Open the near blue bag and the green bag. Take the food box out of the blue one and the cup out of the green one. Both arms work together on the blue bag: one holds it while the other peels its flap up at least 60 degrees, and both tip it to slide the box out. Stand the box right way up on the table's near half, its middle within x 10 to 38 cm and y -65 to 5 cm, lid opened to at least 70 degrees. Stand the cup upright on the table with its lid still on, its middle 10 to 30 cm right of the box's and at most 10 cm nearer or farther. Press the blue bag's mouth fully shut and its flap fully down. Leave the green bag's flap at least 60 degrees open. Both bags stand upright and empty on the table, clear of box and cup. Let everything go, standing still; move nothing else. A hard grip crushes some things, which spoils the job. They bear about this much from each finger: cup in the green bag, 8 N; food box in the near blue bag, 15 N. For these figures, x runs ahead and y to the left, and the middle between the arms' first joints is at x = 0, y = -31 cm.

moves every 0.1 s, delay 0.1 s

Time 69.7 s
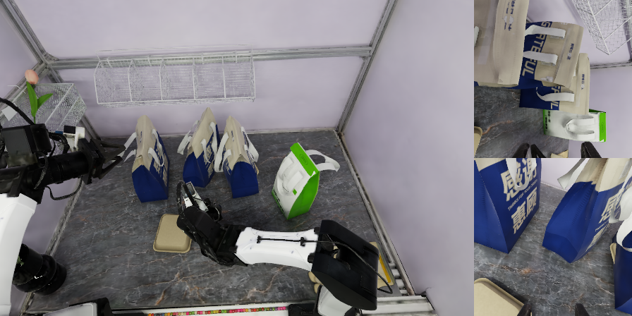C550 R468664344463539585589489544029 L424623357557545569548414516039

R519458496506496516500 L520515515496495494500
R522458498507497515500 L527515517498494497500
R531457497507497514500 L535519519499495498500
R523457499507498515500 L525517518499494499500
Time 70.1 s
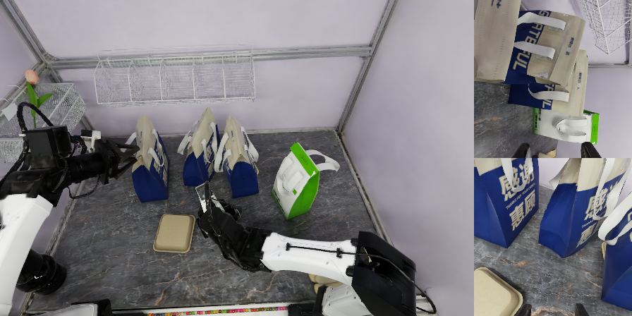C550 R476661341458537583587492548029 L430626359559544567542412520039

R524460500507498513500 L524514517500493499500
R528468501506498511500 L528510515502493499500
R537471500506499509500 L537511513503494499500
R528469501506499509500 L529510512503494499500
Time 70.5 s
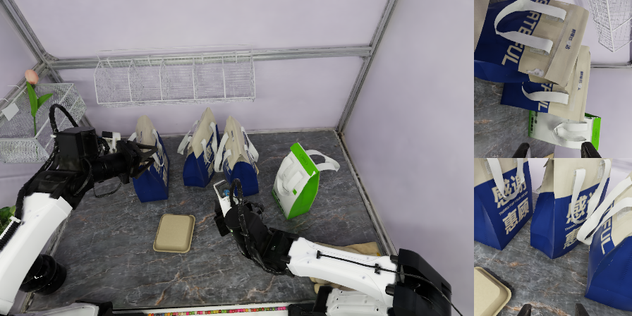C550 R489655340455533583587495549029 L443631363559544567541412522039

R527470499506499509500 L527508511503493499500
R529476499506498507500 L530506509504493498500
R537480498506499506500 L536505506505493498500
R528478499507499506500 L530506505504494498500
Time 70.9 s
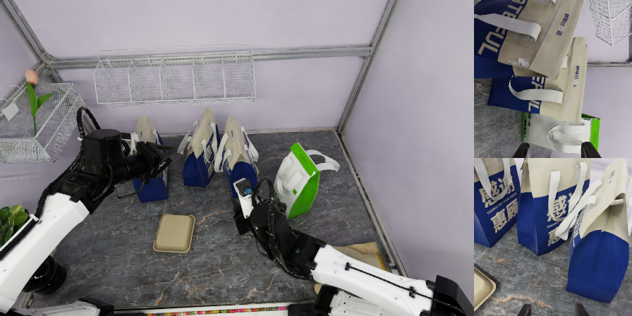C550 R501653340455531584587495549029 L455633363559542569540411520039

R527479497507499505500 L528505504504494497500
R528484496507498504500 L529504502505493496500
R537487495507499503500 L535504499505494495500
R528484496507499503500 L530503499504495496500
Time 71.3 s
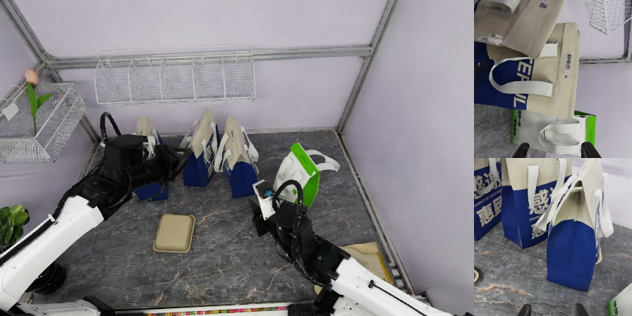C550 R511653339456531584587493548029 L464633363559539570539410518039

R522486496507497501500 L528502499504494495500
R521490497506496500500 L529501496505494494500
R526496497505497498500 L535501491505495493500
R518491498506497499500 L529502493504496494500
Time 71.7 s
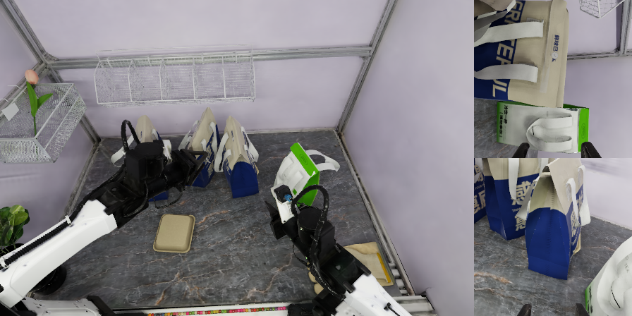C550 R525655338459531586588489546029 L478633359561534572535407514039

R512489499506494499500 L526501493504495493500
R511489501505494498500 L527500491504494492500
R515490503505494497500 L533501486504495491500
R508486502506494499500 L528502488503496492500
